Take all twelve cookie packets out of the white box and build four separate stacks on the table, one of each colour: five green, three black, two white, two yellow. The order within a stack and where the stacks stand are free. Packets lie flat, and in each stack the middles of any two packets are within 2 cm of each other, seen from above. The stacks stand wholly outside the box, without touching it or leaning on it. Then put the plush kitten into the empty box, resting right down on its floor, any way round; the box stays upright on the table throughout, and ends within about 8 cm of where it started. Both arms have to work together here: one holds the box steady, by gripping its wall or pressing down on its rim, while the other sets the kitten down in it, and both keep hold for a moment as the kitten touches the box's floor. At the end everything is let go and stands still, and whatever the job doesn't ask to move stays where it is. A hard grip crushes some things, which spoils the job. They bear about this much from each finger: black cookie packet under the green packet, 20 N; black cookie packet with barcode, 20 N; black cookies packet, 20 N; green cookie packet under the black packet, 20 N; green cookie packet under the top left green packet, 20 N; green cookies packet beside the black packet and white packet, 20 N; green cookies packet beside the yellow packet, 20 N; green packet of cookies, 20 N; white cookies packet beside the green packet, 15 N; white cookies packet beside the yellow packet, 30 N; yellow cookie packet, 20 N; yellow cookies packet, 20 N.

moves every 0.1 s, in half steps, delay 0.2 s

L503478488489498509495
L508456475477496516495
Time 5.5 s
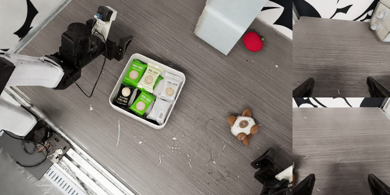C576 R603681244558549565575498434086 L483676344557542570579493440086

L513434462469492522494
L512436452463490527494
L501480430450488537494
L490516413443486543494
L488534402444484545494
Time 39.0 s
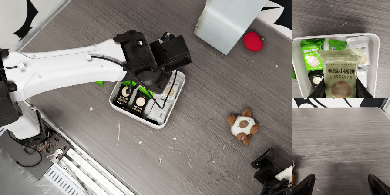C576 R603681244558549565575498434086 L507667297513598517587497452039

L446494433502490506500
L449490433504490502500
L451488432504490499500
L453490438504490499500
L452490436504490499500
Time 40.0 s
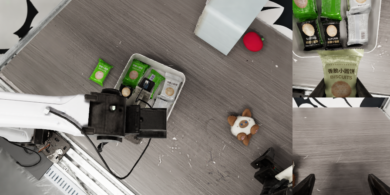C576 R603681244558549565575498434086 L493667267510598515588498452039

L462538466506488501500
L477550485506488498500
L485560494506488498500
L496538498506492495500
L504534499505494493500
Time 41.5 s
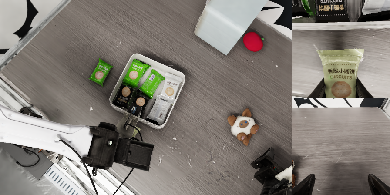C576 R603681244558549565575498434086 L487686258509598516590499456039

L494506505506498501500
L491506505506498501500
L489504506507498502500
L488506507507498502500
L489504506
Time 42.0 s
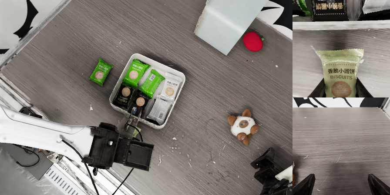C576 R603681244558549565575498434086 L487687257510598516590498456039

L491502505
L497500503
hold
hold
hold
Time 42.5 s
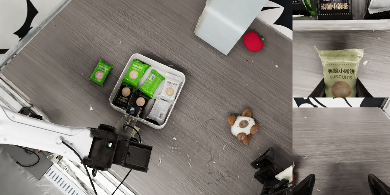C576 R603681244558549565575498434086 L486688258509598518590500457039

hold
L497512500
L497526500
L499524498498500501517
L504516499499500498517
L512502496498500494510
L510500497
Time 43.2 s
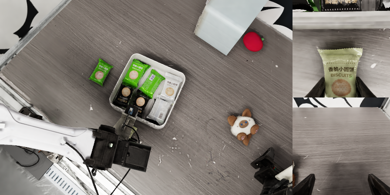C576 R603681244558549565575498434086 L485691259506598519590502457055

L507500497
L506500498
L506464498
L506428498
L504390499
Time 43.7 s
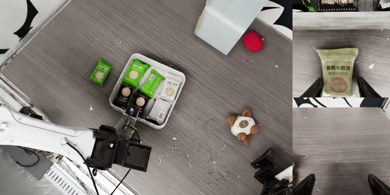C576 R603681244558549565575498434086 L485691258508598519590501457055

L504368499
L491388533500498503495
L478412569500494510495
L473452594502494512494
L478474594500496510494
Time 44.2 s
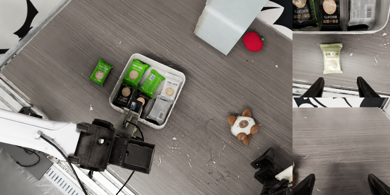C576 R603681244558549565575498434086 L489670261513598518592496460051

L486486575499502506494
L494492572498504504494
L498496574498502501494
L502498570497502500494
L509516565496504498494
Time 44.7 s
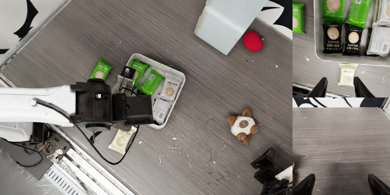C576 R603681244558549565575498434086 L485669280505598521595502468040

L513532558496506498494
L514542553495506497494
L512532531496506495494
L514530514496508495494
L517530505498508494494
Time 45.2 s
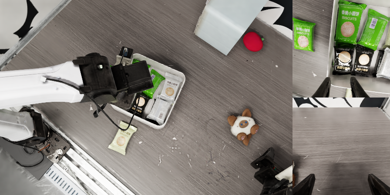C576 R603681244558549565575498434086 L484674293503598520596503472029

L514536502496506495494
L511534501497506497494
L511526501496504495494
L512522503498504494494
L511520501496504495494
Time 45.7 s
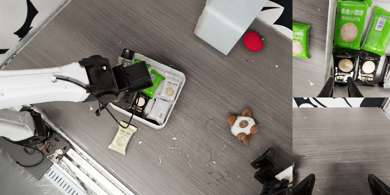C576 R603681244558549565575498434086 L485680293504598520595502469018

L510522502497504497494
L508520501
L507518502
L507510502
L507506502
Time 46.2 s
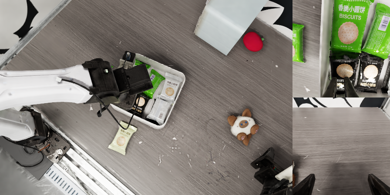C576 R603681244558549565575498434086 L485683293505598520595502469011

L507504502
L506504501
L503504500
L503504500
L503504500
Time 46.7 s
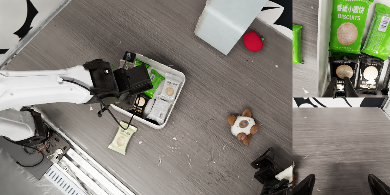C576 R603681244558549565575498434086 L486684293506598521595501469011

L502502499
hold
hold
hold
hold
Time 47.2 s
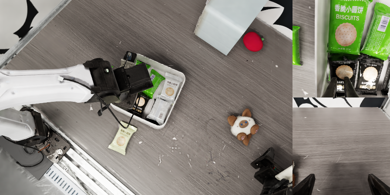C576 R603681244558549565575498434086 L486684293506598519595500468011

hold
L509502495
L517506492
L527504489
L533498487
L539496484
L536496484
L527496489
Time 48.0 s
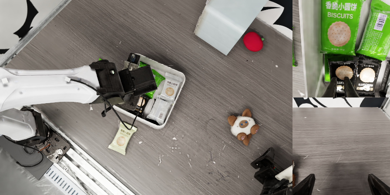C576 R603681244558549565575498434086 L490685292506598519594501466011

L518496493
L506470498
L498444501
L504444502500496497540
L511452501500496497540
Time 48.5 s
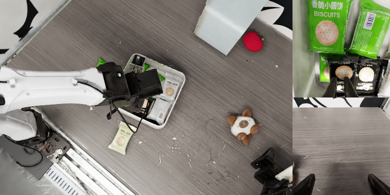C576 R603681244558549565575498434086 L491684291505598519594502467011

L510466500500498497528
L506478498500498497508
L502484496
L503486497
L503486497
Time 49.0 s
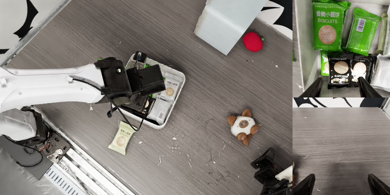C576 R603681244558549565575498434086 L492680291506598518594501467057

L503486500
L504486499
L506486501
L504488502
L501492502
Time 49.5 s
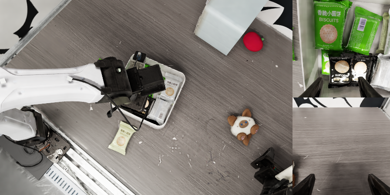C576 R603681244558549565575498434086 L492679291506598518595501468057

hold
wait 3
L500516500501512502500
L500530500501524502500
L500544500500524503500
L499554498500518503500
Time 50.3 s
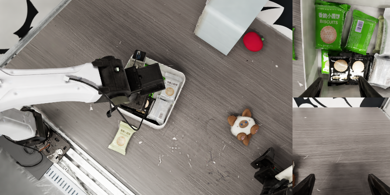C576 R603681244558549565575498434086 L493678291508598519594499466057

L504550499498512501500
L504550499498508501500
L502540499498506501500
L499530498498506501500
L499522498
